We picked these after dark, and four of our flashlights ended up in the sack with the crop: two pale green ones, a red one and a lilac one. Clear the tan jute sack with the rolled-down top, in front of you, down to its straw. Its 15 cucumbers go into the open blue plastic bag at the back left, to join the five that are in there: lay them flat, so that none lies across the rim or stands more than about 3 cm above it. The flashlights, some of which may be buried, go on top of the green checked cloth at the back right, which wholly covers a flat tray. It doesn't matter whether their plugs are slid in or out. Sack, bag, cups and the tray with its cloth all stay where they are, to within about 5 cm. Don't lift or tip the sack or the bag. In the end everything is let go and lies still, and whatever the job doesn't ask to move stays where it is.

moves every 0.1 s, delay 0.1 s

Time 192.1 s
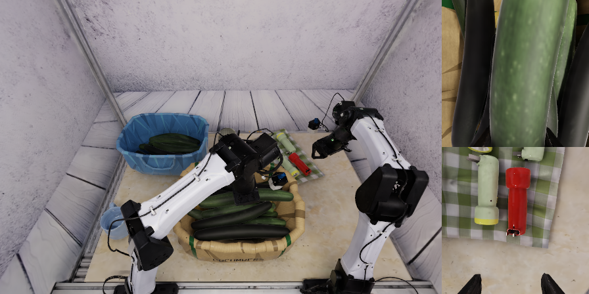C549 R598662381488597522589501545048 L519644325517598514514512402036

L502500502
L501504501
L501505501
L501505501
L501505501
L501504501
L501504501
L501504501
L501504501
L501504501
L494504507501500501500
L486503514502501501500
L472502525504502501500
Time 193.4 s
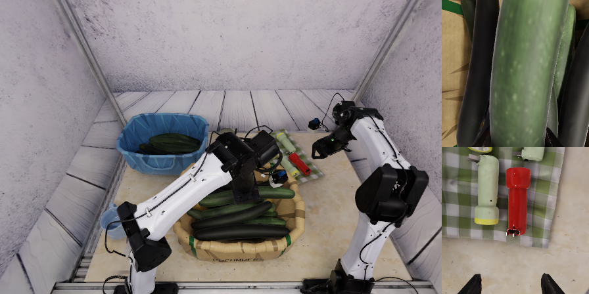C549 R598662381488597522589501545048 L519642326519597516514513402036

L460498534506503501500
L448491541509505500500
L442483544512507498500
L440481546513509498500
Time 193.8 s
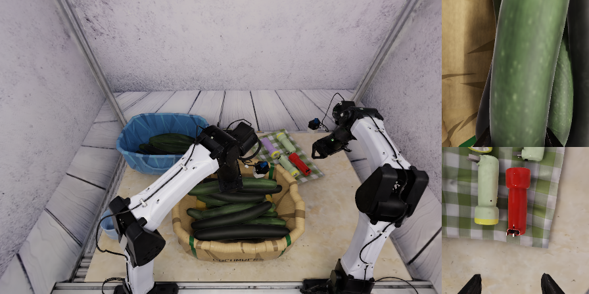C549 R598662381488597522589501545048 L506646338515597519515516402036

L442483546513510499500
L445488546513511500500
L448492546512513500500
L450493546512513499500
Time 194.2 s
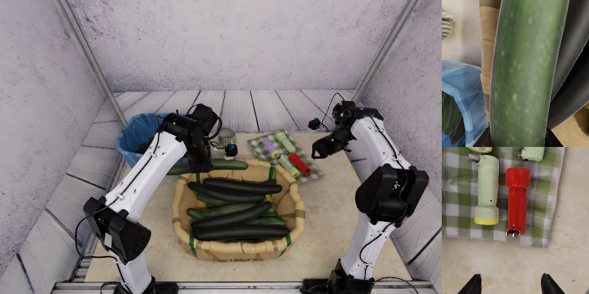C549 R598662381488597522589501545048 L484643355514595529513527405036

L451492548512513498500
L453495551512513498500
L455498554512513499500
L457500558512513498500
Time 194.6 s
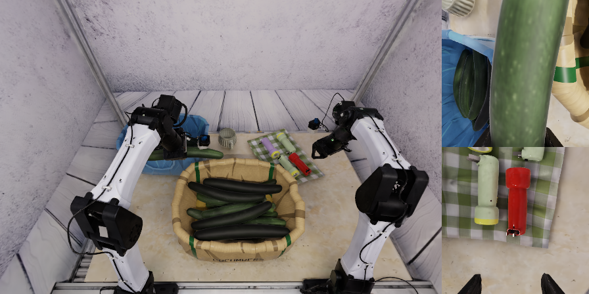C549 R598662381488597522589501545048 L463643369513593535508535407036

L458499559513513498500
L461498555513512497500
L466498551513511497500
L474507542509511497500
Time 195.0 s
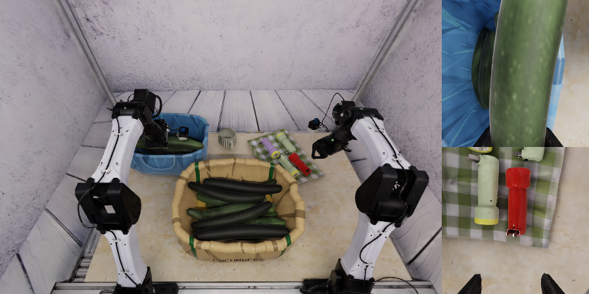C549 R598662381488597522589501545048 L444647386514590541503541409036

L481515537506510496500
L491529527499509495500
L498540519494508495500
L506548510490506494500
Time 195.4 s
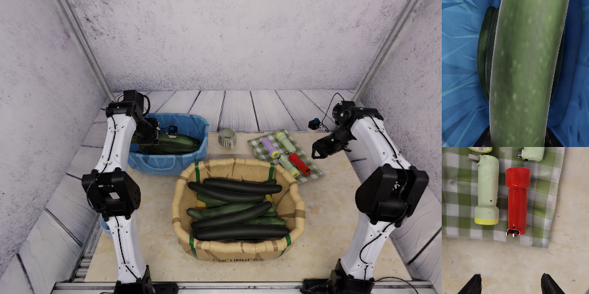C549 R598662381488597522589501545048 L433655397514590541498541409036

L510552501487505494500
L511546497487504494500
L511540497488503494500
L511530497490503494500
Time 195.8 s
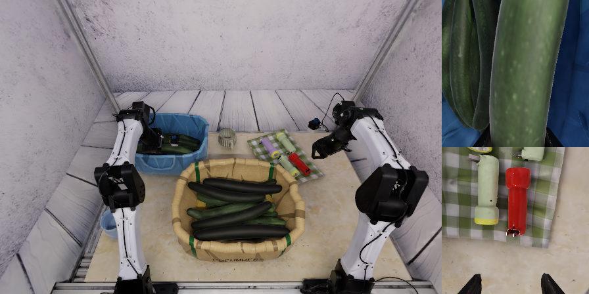C549 R598662381488597522589501545048 L433674398516595527497528404036

L511522497492502494500
L511515495493502494500
L511511493494502494500
L510509492494502495500
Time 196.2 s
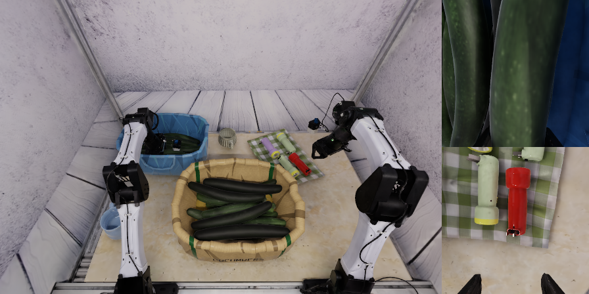C549 R598662381488597522589501545048 L433683399517596521497521402036

L510508491494502495500
L510507492494502495500
L510507492495502495500
L510507491495502495500
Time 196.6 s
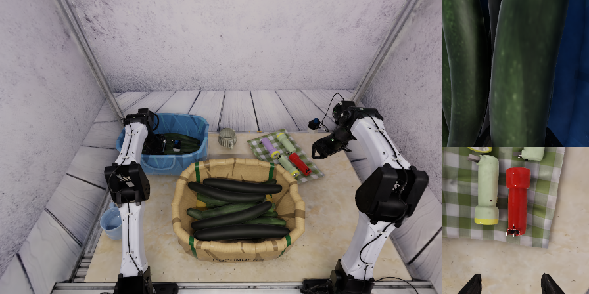C549 R598662381488597522589501545048 L433684399517597519496520402036

L510507491495501495500
L510507491495501495500
L510507491495501495500
L509507491495501495500
L508506492496501495500
L507504493496501496500
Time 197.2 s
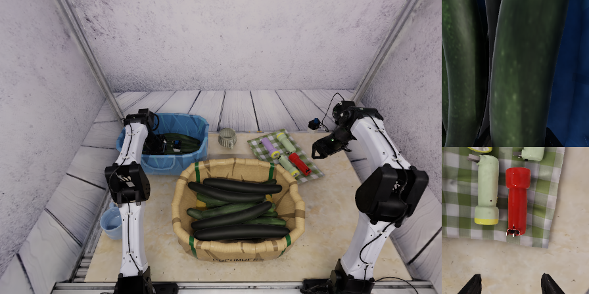C549 R598662381488597522589501545048 L433685399518597518496519402037

L504502496498501498500
L504501498
L504501498
L504501498
L503501498
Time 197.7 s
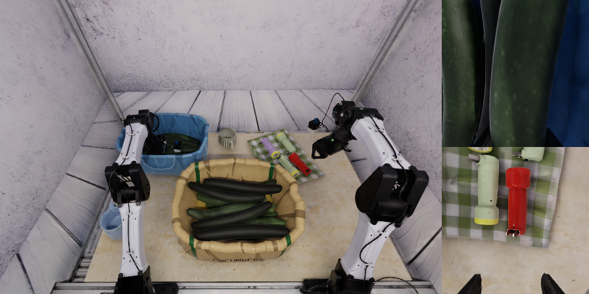C549 R598662381488597522589501545048 L434685398520597517497518402037

L503501498
L502501498
L501501498
L501501498
L501501498
L501501498
L501501498
L501501498
L501501498
